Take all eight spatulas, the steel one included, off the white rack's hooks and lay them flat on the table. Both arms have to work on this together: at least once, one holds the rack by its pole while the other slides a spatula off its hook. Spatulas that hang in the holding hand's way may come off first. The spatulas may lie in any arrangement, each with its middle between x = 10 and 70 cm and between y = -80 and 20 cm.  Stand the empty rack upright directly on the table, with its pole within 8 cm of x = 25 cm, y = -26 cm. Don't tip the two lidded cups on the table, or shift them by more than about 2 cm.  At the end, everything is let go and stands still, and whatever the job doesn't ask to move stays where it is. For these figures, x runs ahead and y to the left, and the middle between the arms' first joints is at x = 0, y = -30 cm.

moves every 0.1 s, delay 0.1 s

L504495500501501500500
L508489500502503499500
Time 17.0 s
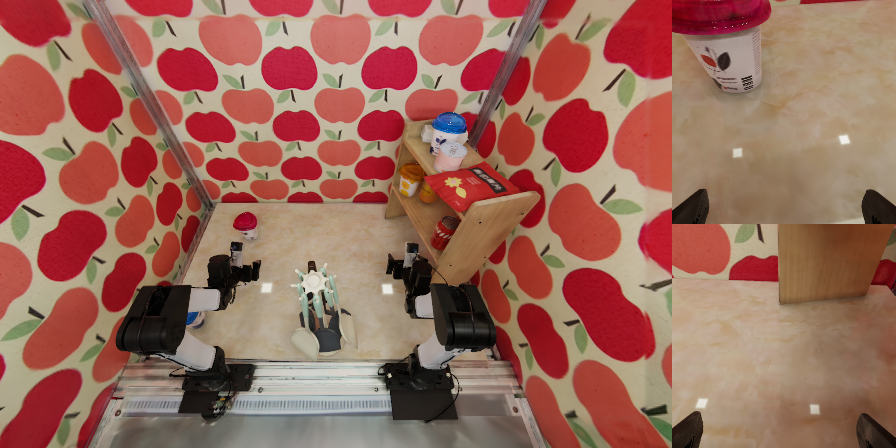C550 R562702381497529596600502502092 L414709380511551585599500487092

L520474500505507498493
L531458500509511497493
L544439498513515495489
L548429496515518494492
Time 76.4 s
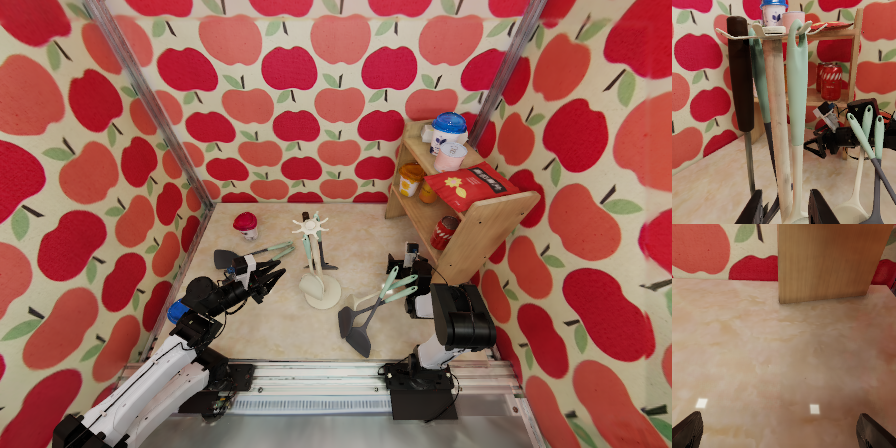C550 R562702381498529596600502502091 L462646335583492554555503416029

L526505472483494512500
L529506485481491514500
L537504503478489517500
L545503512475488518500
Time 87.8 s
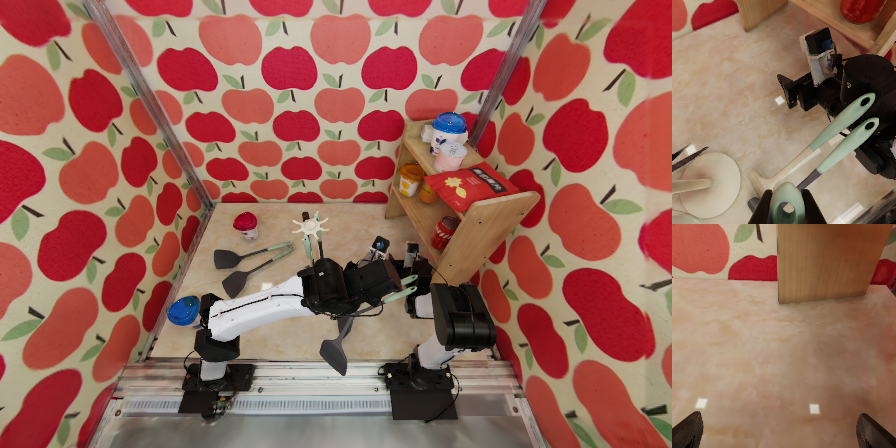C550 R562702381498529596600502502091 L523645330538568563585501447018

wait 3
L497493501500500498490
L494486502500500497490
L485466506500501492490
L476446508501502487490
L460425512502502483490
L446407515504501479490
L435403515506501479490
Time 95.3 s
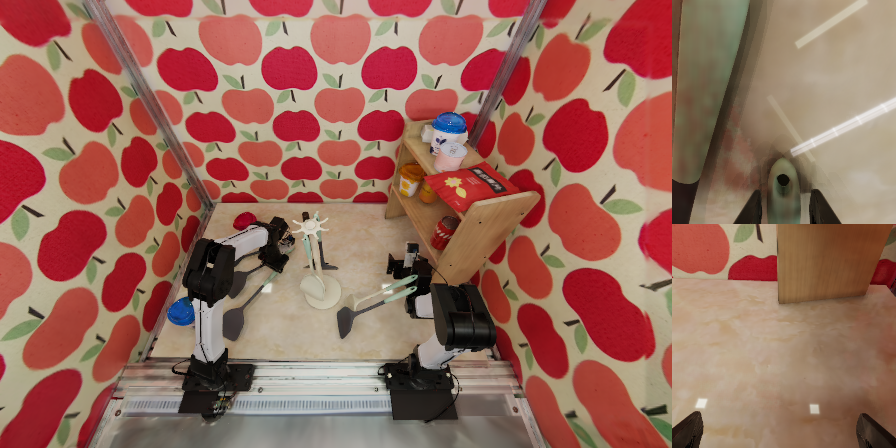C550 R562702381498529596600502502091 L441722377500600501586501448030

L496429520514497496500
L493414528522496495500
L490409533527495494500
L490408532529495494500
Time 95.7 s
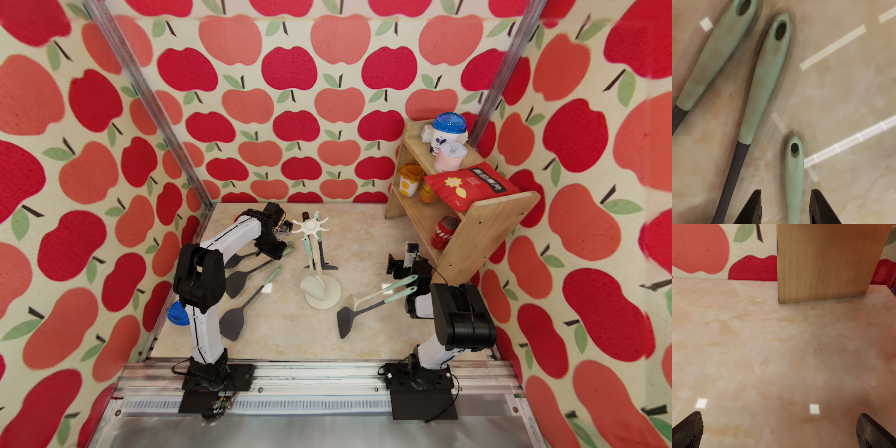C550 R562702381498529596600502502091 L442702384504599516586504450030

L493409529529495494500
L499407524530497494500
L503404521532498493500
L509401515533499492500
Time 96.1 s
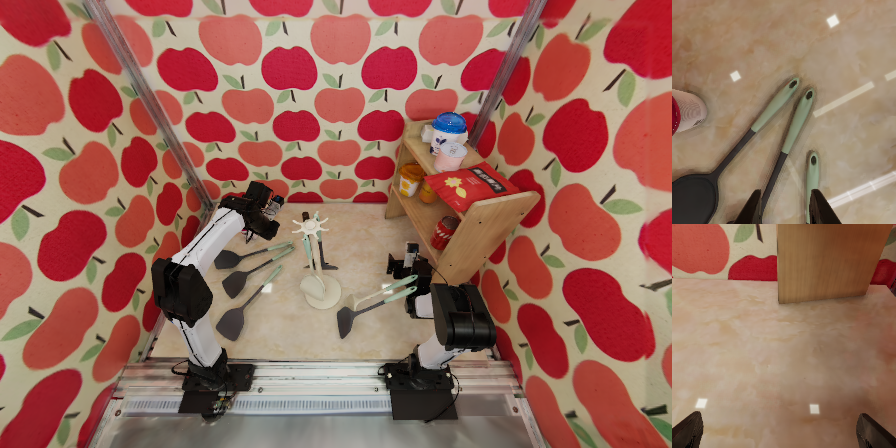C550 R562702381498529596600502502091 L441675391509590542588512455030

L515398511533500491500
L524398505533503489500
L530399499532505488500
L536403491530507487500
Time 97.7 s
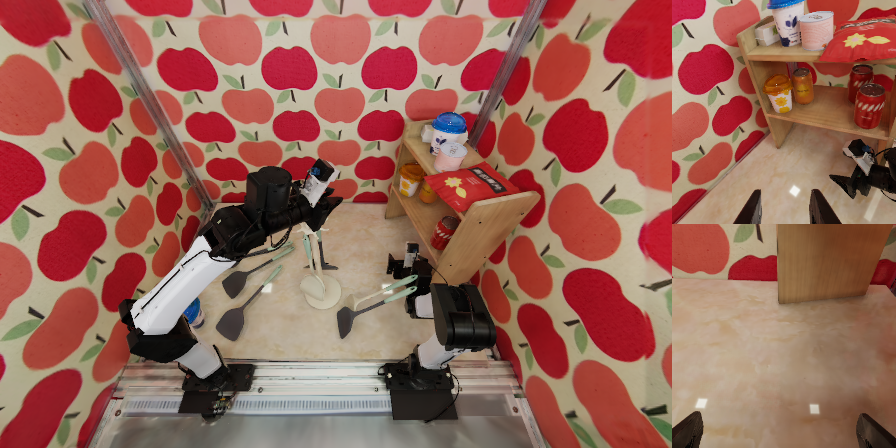C550 R562702381498529596600502502091 L499602359570526566563518425030

L568538463495517501500
L562552465493515505496
L556558467492513506500
L548563469492511508500
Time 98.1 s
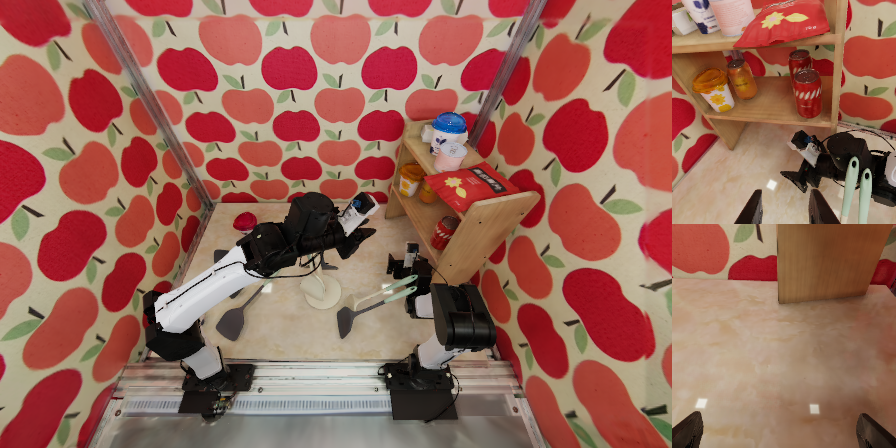C550 R562702381498529596600502502091 L522617344580536547545516412028

L541567471492510509500
L533573474491509511500
L527577476491508512500
L517576480491505512500
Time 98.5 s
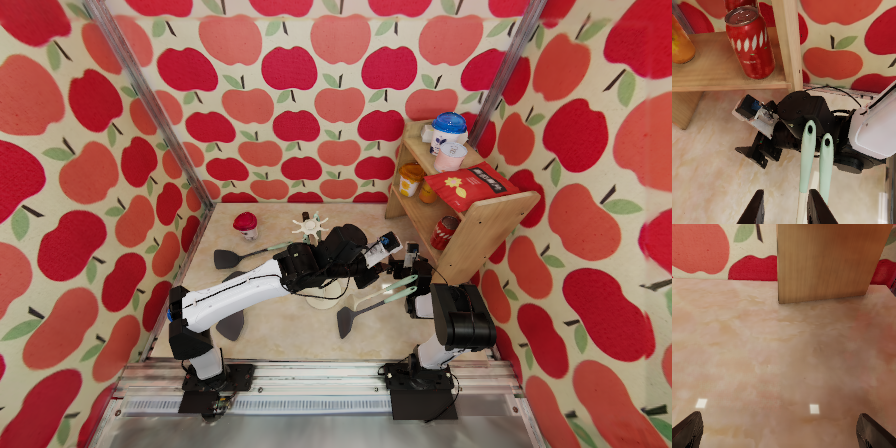C550 R562702381498529596600502502091 L532641334577553534532514406027

L509573483491504512500
L505560486493503509500
L505548490494502507500
L507532492496501503500
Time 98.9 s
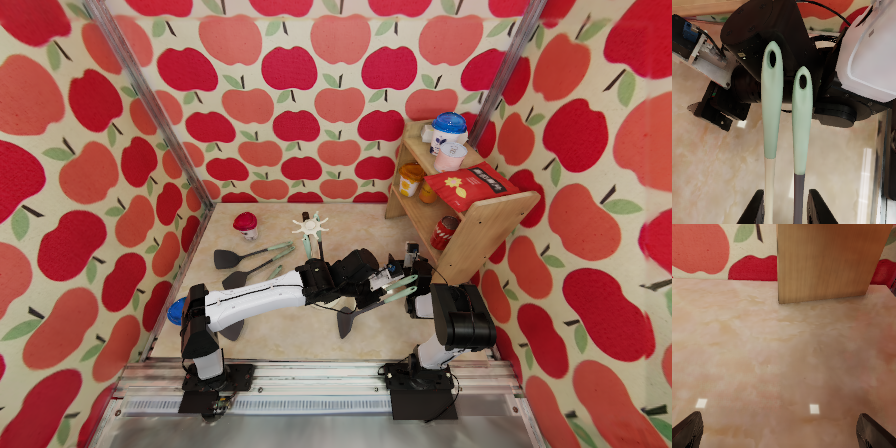C550 R562702381498529596600502502091 L533663329569568526526510404027

L508522494497501501500
L508512496
L508506498
L509504498
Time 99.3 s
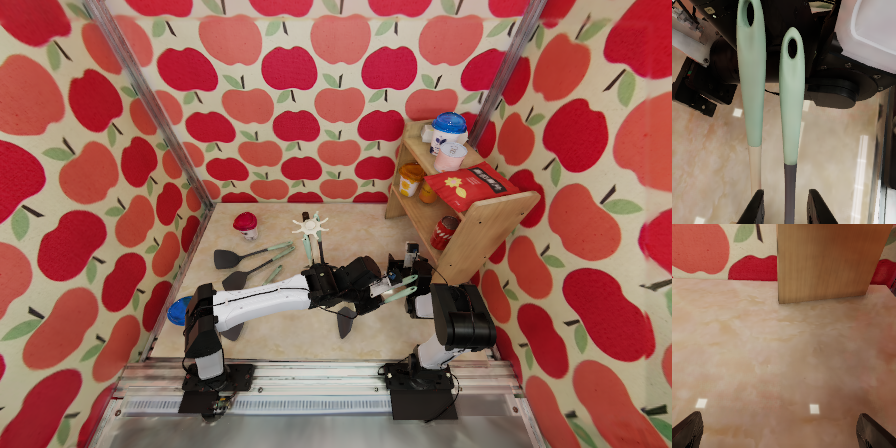C550 R562702381498529596600502502091 L532671327565573523525509404027

L508504498
L508505498
L508505499
L507504499
L505502499
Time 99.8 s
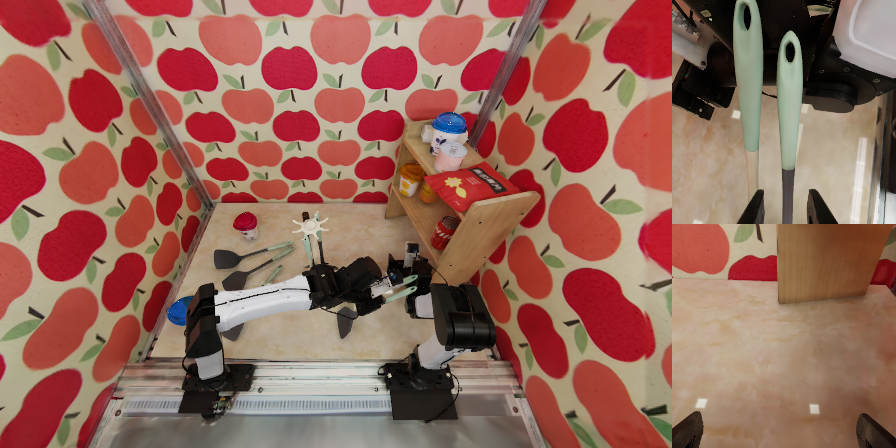C550 R562702381498529596600502502091 L533672327565572523525508403027

L502500499
hold
hold
hold
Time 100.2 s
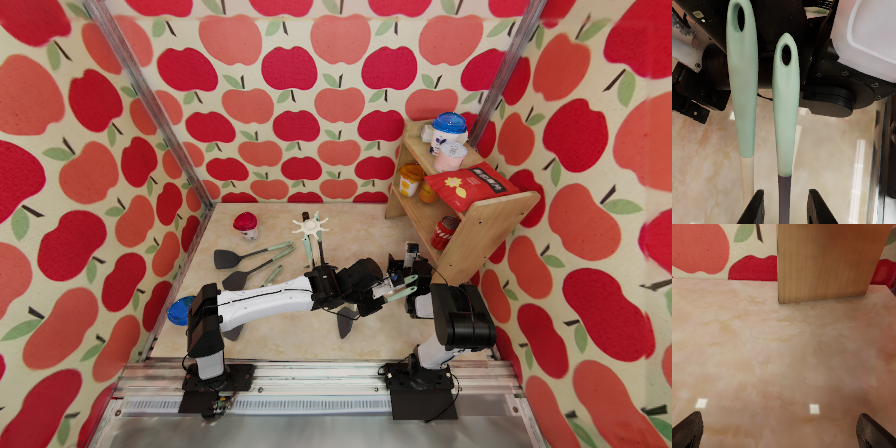C550 R562702381498529596600502502091 L535673327566571522525507403027

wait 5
L500500500
L501500500
L506507501502500499500
L512515502503499498500
L516520504503499498495
L520522506503499498495
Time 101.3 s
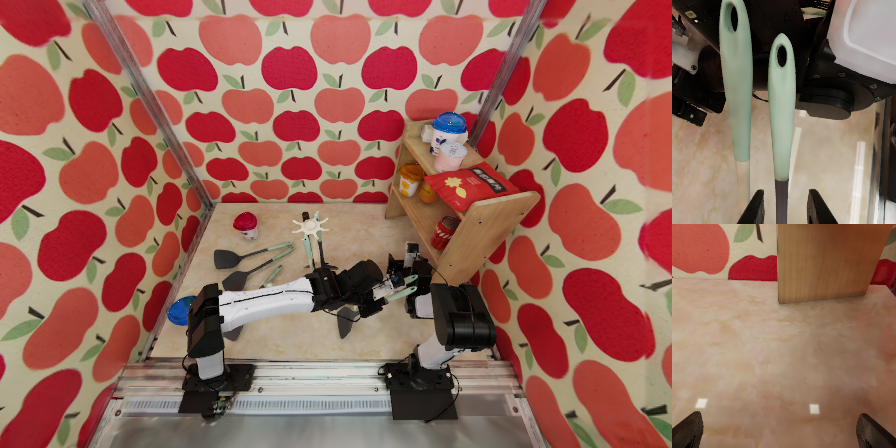C550 R562702381498529596600502502091 L536674326567570522524508403026

L520520509502499499500
L518518510
L516512509
L515506509502499498500
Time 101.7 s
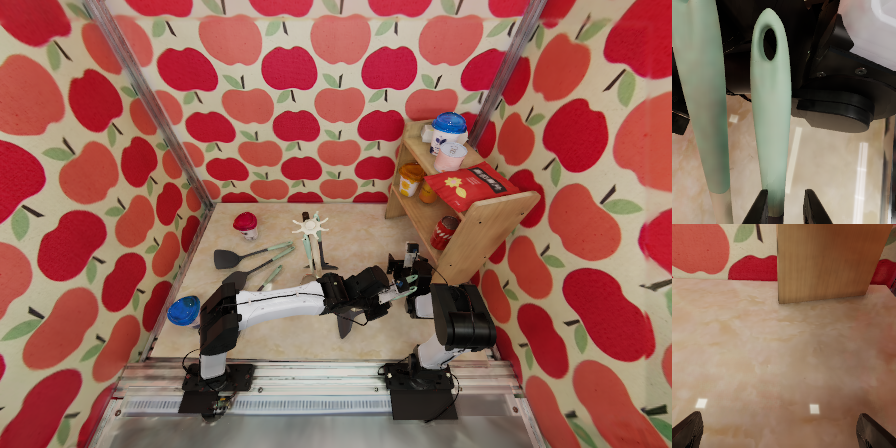C550 R563702381498529596600502502091 L540682327567571523524509403023

L514502507502499497500
L511501506
L509497505
L508496504
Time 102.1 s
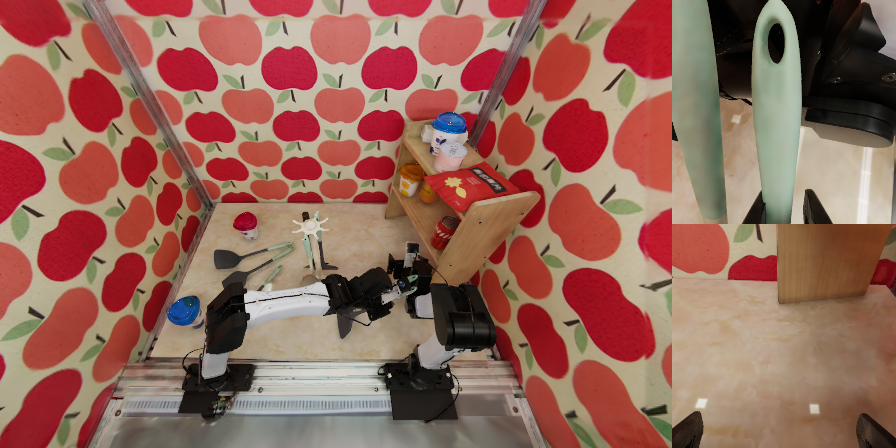C550 R563702381498529596600502502091 L542685328567571524525509404023

L507496504
L506497504
L506497503
L505497503
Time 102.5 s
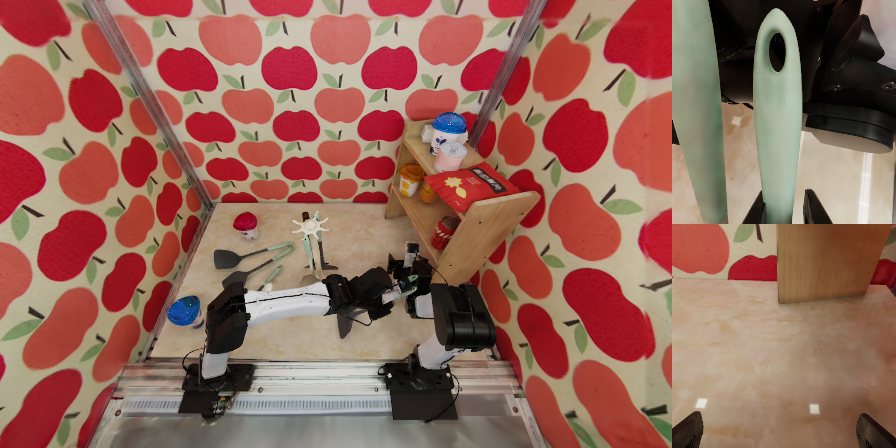C550 R563702381498529596600502502091 L543684328567570524525509404023

L503497502
L502498501
hold
hold
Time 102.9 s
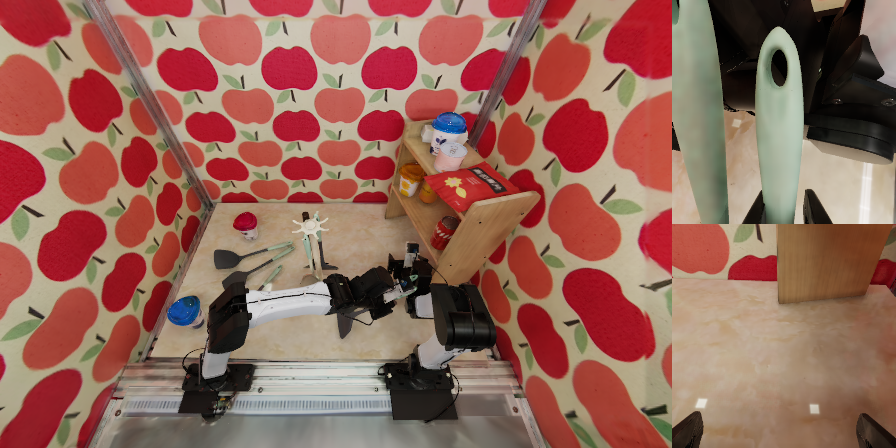C550 R563702381498529596600502502091 L544684329568569524525509404023

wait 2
L500501501
L500501502
L500501501500500501477
L500500501500500501477
L499500501500500500486
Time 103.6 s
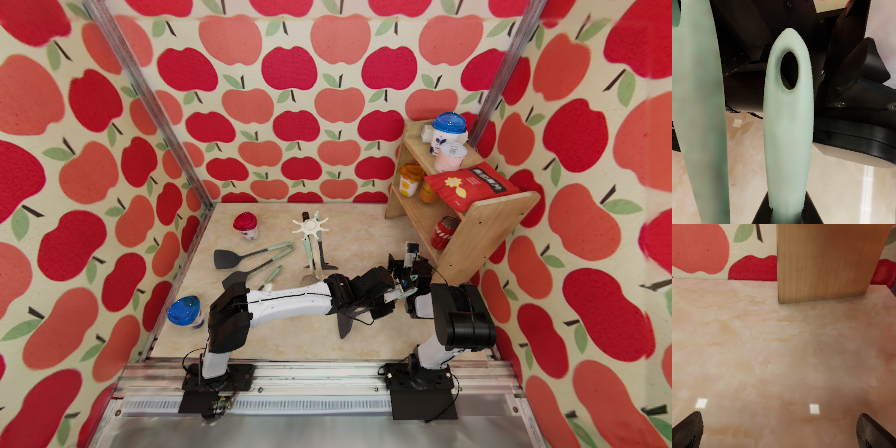C550 R563702381498529596600502502091 L544684329568569525525510404015

L498500500500500501486
L498501500500500501486
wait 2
L498499500
L498498499500500500490
L496494497
L494490496
L490487493
L486484491
L481486486500502502490
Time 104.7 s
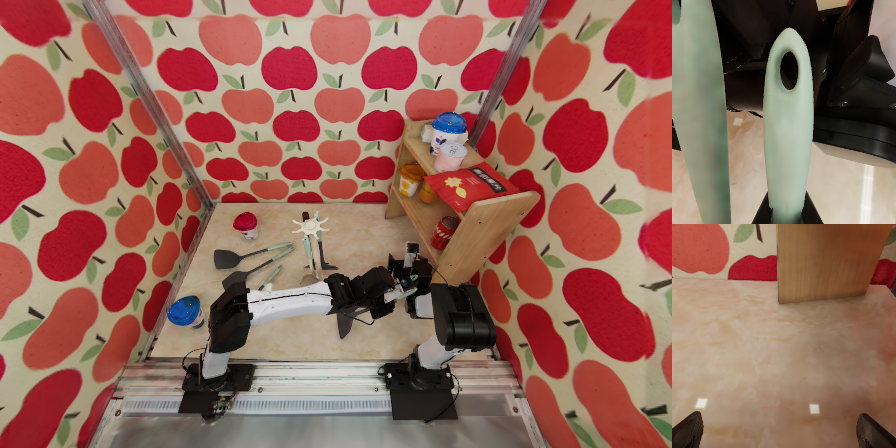C550 R563702381498529596600502502091 L544684329567570525526510404015

L478488484500503505490
L476496481500504511490
L473507478500505516490
L470513477500507520490
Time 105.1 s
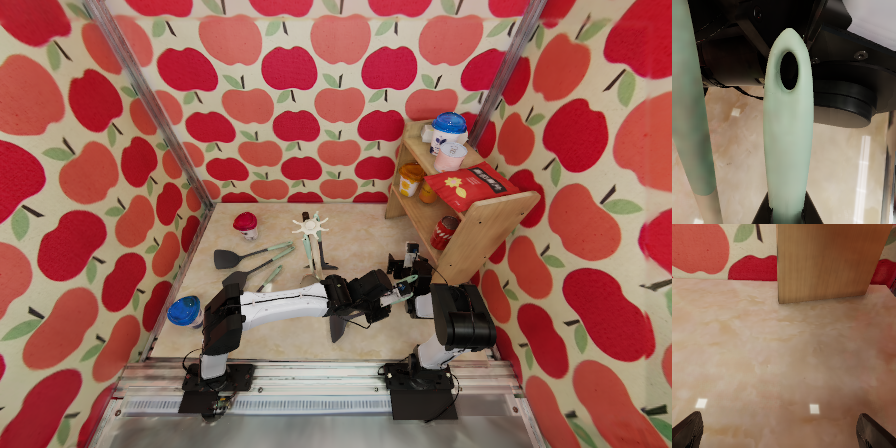C550 R563702381498529596600502502091 L539685325562575522523510403015

L470514477501507521490
L469520478500508523490
L468527478500508525490
L468535483499508526490
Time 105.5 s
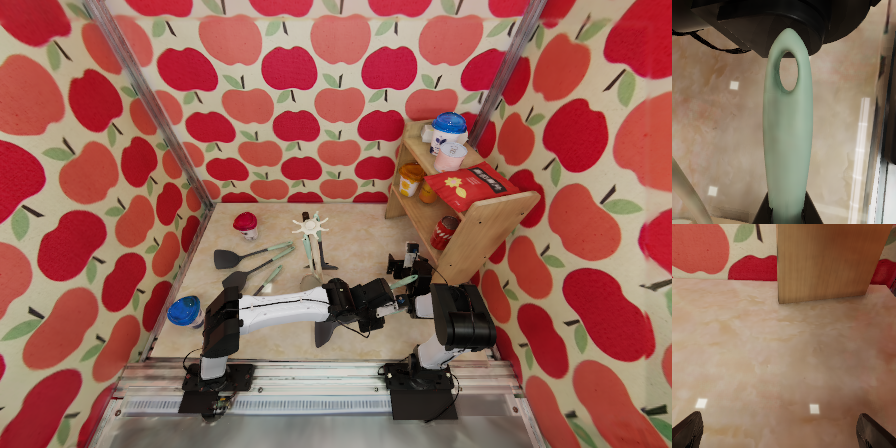C550 R563702381498529596600502502091 L533689318548586519515513402015

L467540488500508527490
L466542493500507526490
L466541496500507525490
L467540497500507523490
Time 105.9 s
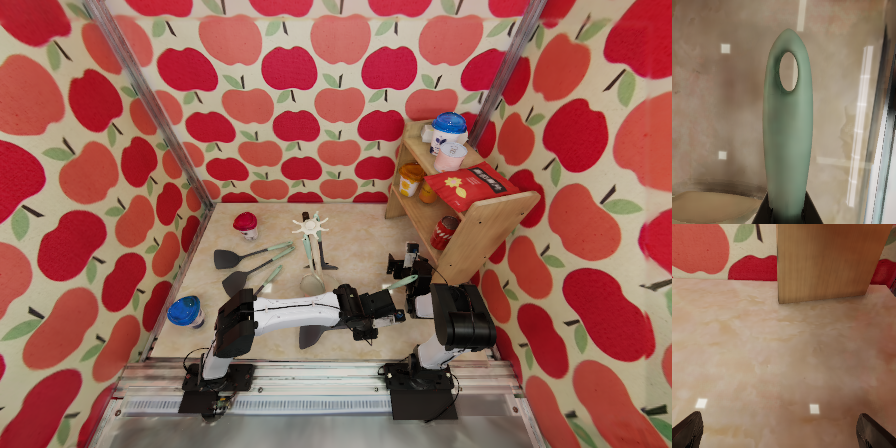C550 R563702381498529596600502502091 L525701315528595515506514401015

L468540498500508523490
L472538499500507519490
L476537499500506516490
L481531499500504511490
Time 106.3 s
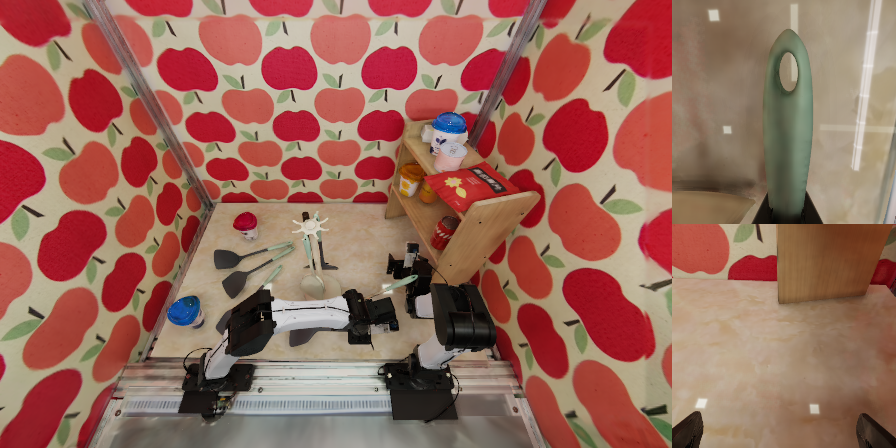C550 R563702381498529596600502502091 L520713314512598513498513401015

L483528499500503509490
L485522499500502507490
L488515499500502505490
L488510499500502505490
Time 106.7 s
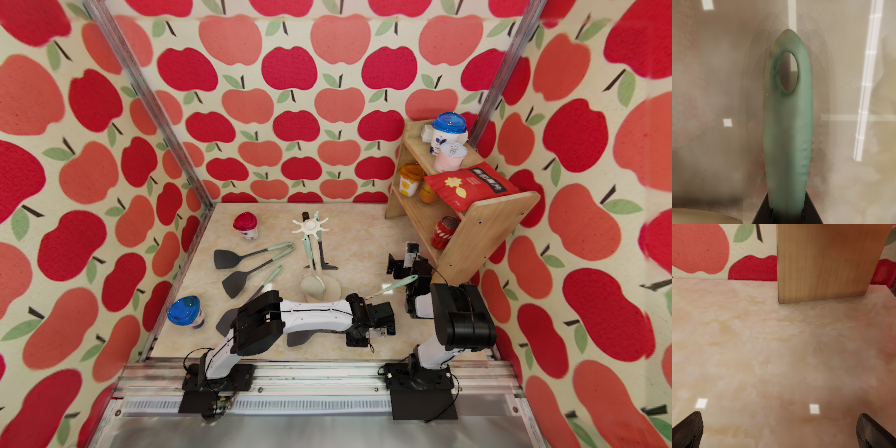C550 R563702381498529596600502502091 L518720314508599513496513401015

L488508499500502505490
L487507499500502506490
L486508498500501506490
L486508498500501506490
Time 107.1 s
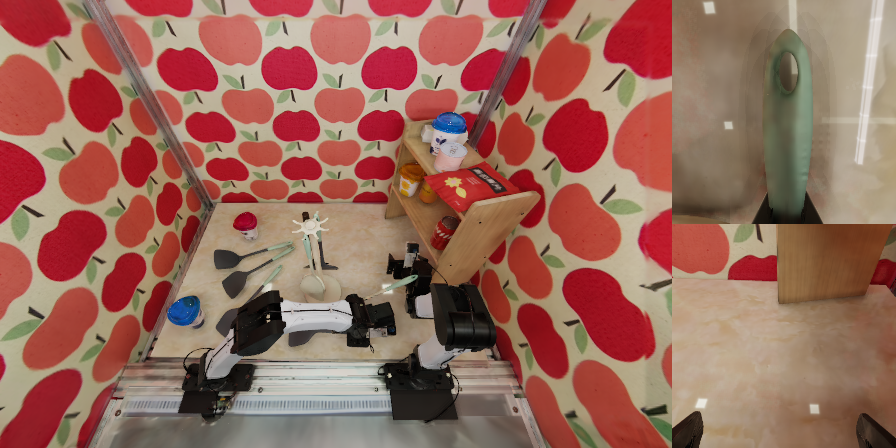C550 R563702381498529596600502502091 L519720314509599513496513401015

L486507498500501506490
L490504499500501504490
L494502500
L496501500
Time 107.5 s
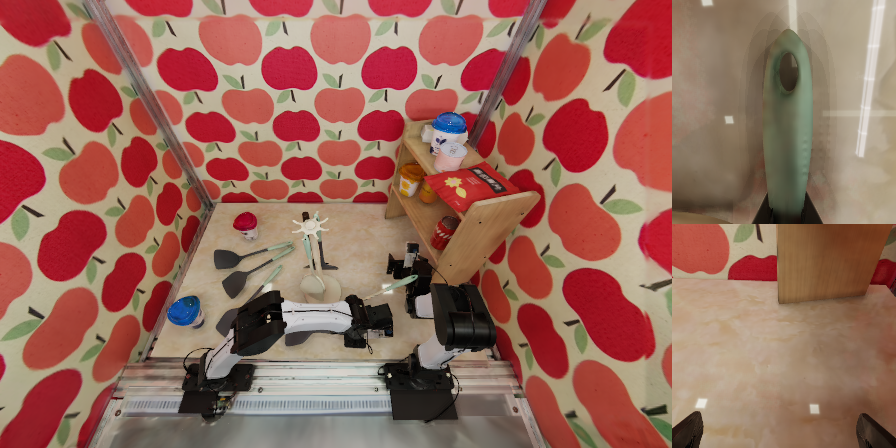C550 R563702381498529596600502502091 L516722314505599513494513401015

hold
hold
hold
hold
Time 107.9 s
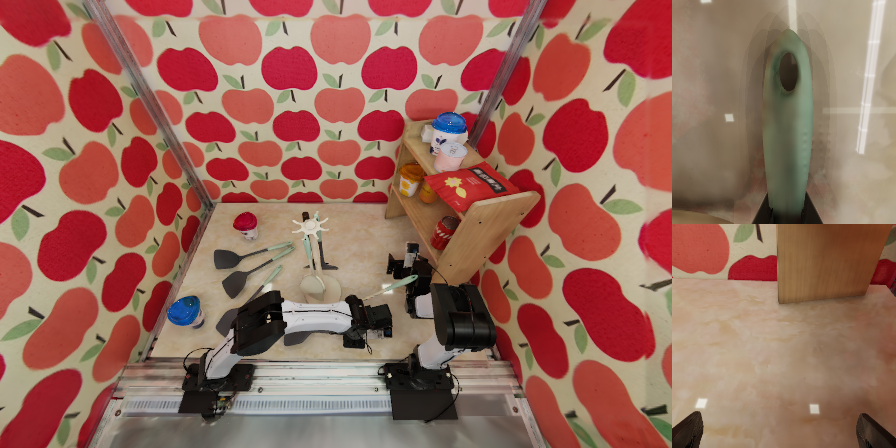C550 R563702381498529596600502502091 L516722314504599513494513401015

hold
L501499500500500500514
L501499500500500500514
L501499500500500500512
L503499500
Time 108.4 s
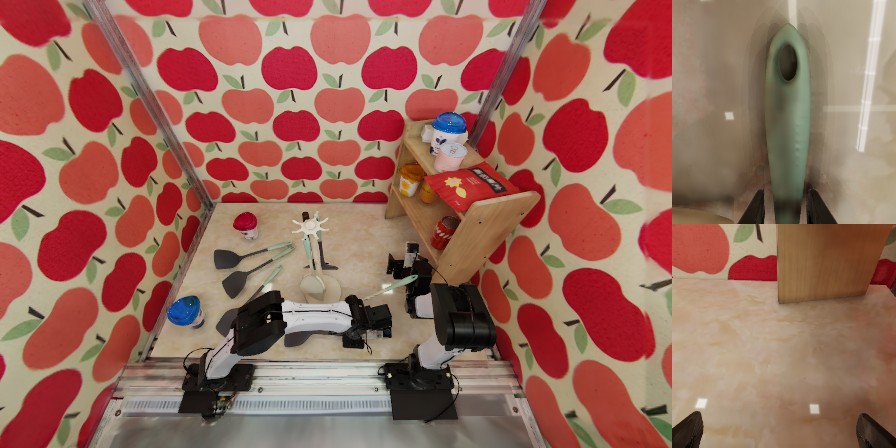C550 R563702381498529596600502502091 L515722314503599513494513401027

L504499500
L504499500
L504499500
L504498500
L504486500
L504475501
L504455498499499494500
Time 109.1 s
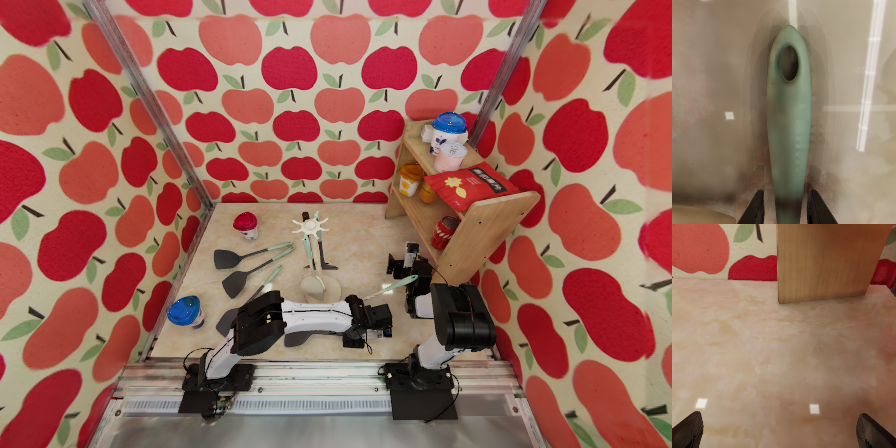C550 R563702381498529596600502502091 L515721314504599513494513401027

L502439495498499490500
L508421497498497479500
L519406502498495467500
L529404513499493460500
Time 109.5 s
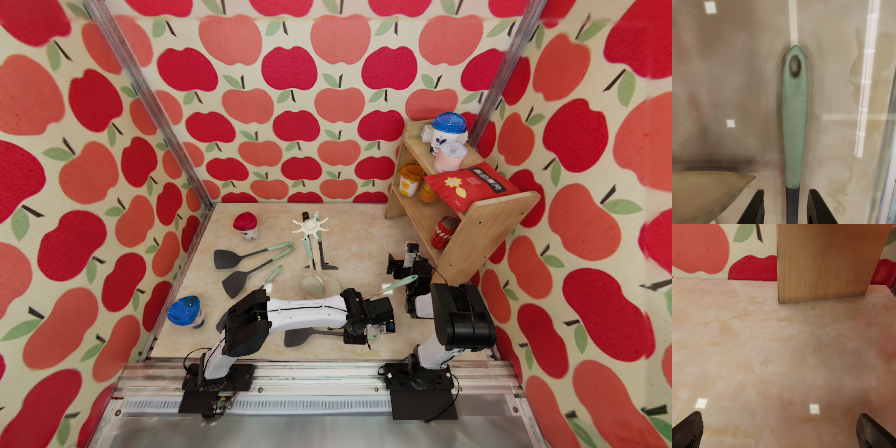C550 R563702381498529596600502502091 L517706313513598513495514401027

L533412524500491458500
L533433536500490462500
L533447541500490465500
L530457537500492469500
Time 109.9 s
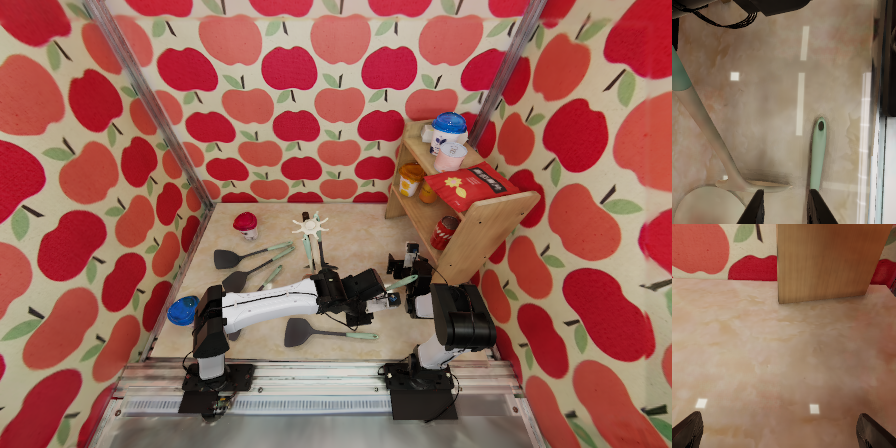C550 R563702381498529596600502502091 L524682320544588517506515401027

L527458532500493472500
L522461521501496476500
L517464515501497480500
L511470508501498485500
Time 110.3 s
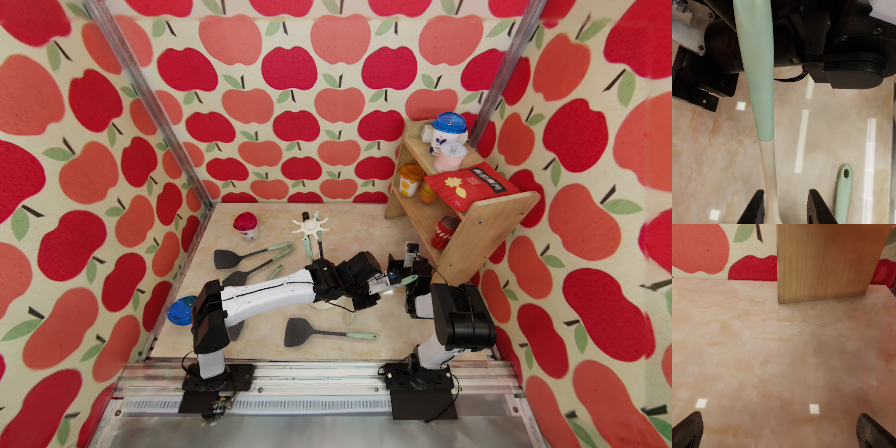C550 R563702381498529596600502502091 L532675331561576521518513402027

L506475505500499488500
L503478503500499491500
L502480503500499492500
L501480502500499492500
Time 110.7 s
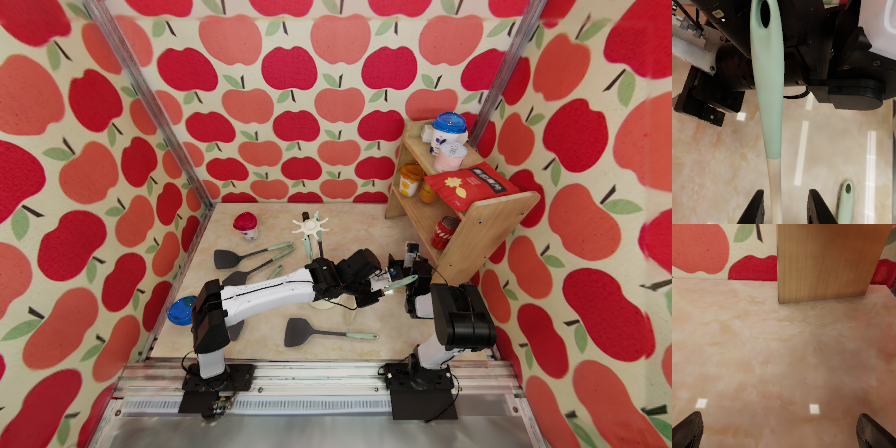C550 R563702381498529596600502502091 L534673332565573522518513403027

L501481503500499492500
L500482502500499493500
L501487501500499495500
L501494500
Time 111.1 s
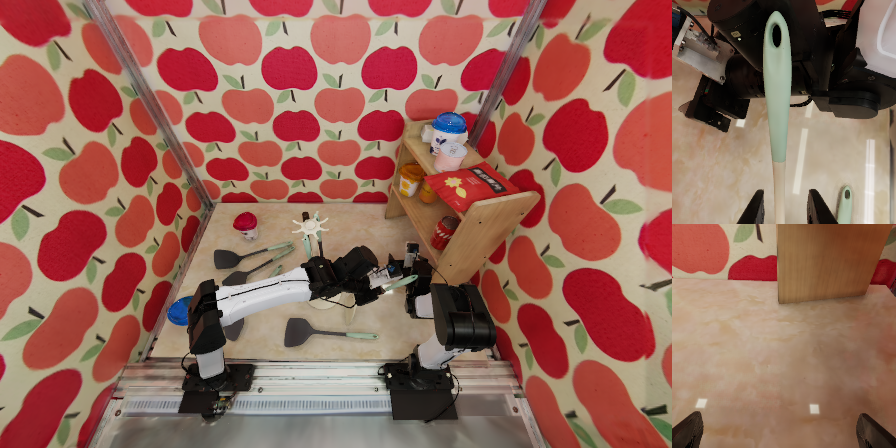C550 R563702381498529596600502502091 L534669333569569522520512403027

hold
L500504499
L500503500
L500502500
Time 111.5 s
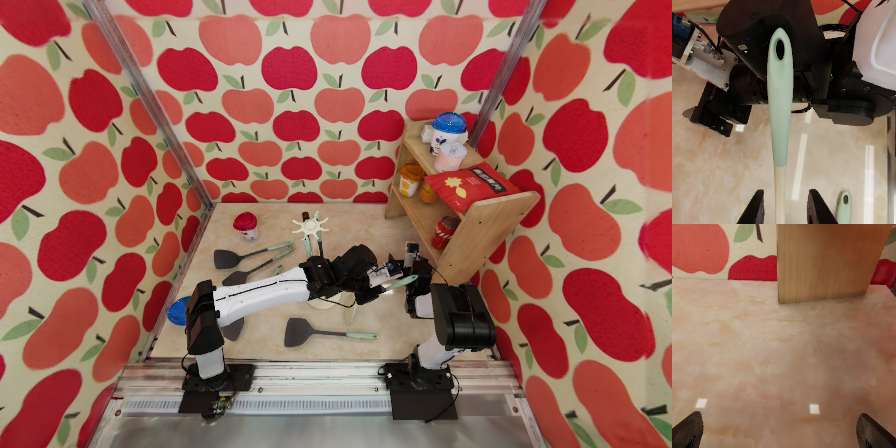C550 R563702381498529596600502502091 L534668333570568523521511403027

L500502500
L500502500
L500502500
L500502500
L500502500
L500502500
L500502500
L500502500
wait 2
L502502501
L503503501
L511507504501499502500
L518512507502498503500
L523517509503498504500
L522522509502498504500
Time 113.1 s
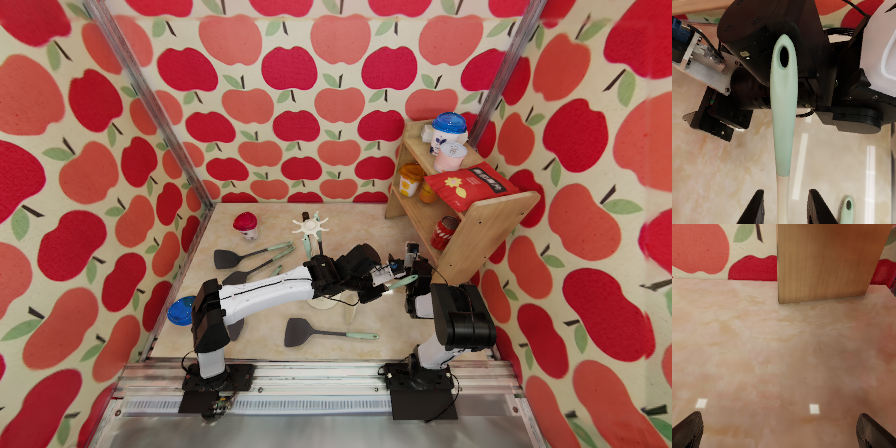C550 R563702381498529596600502502091 L537669334569568523521512403027

L519521506502498503500
L518518504
L516513503
L517509503
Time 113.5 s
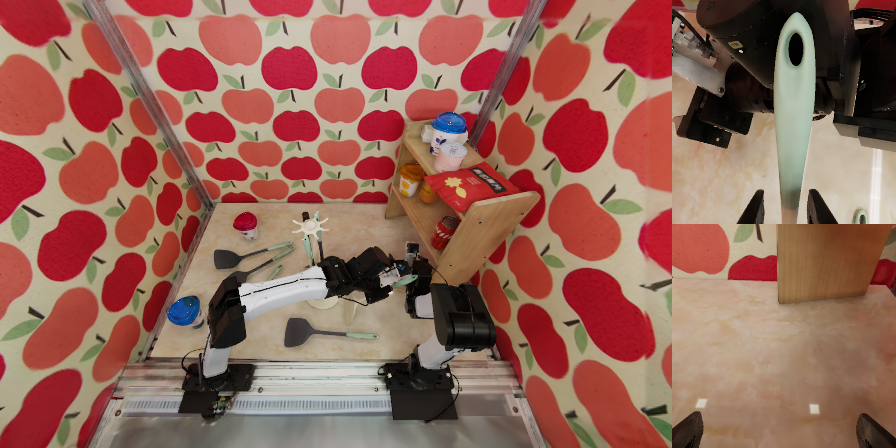C550 R563702381498529596600502502091 L541676337566571525522513403027

L515505502
L513503501
L511501500
L510499500
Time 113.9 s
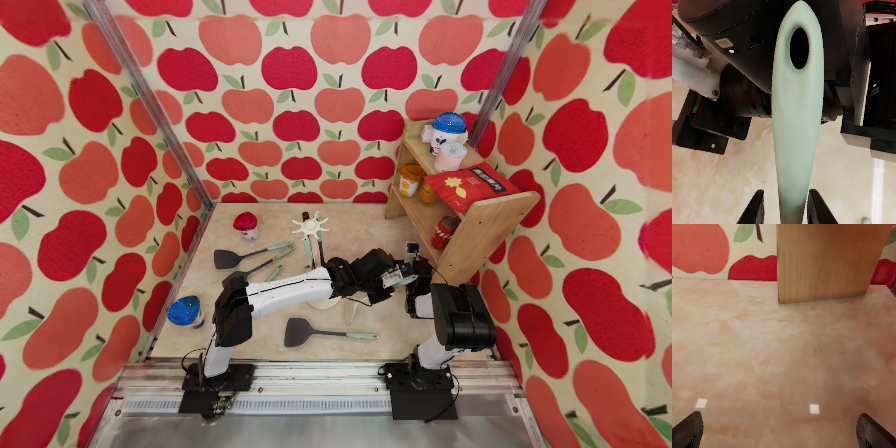C550 R563702381498529596600502502091 L543679338565572525523513403027

L509499500
L509499499
L508500499
L508501499
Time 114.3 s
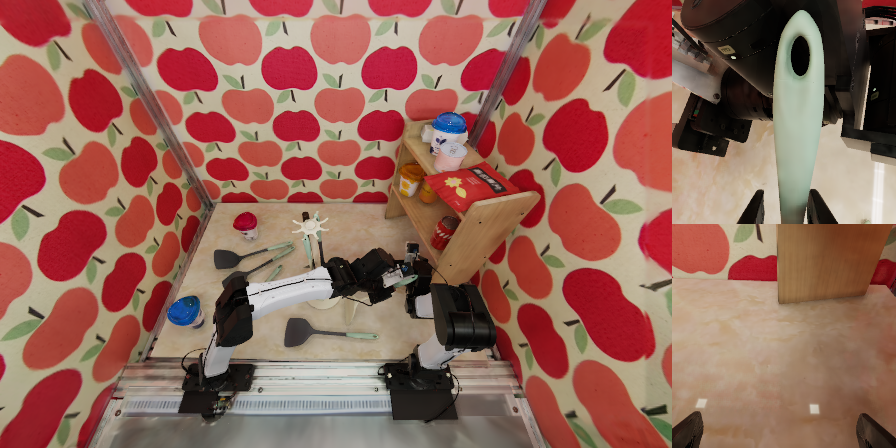C550 R563702381498529596600502502091 L544678338566571525523514404027

L506501499
L504501500
L502499501
L501498501
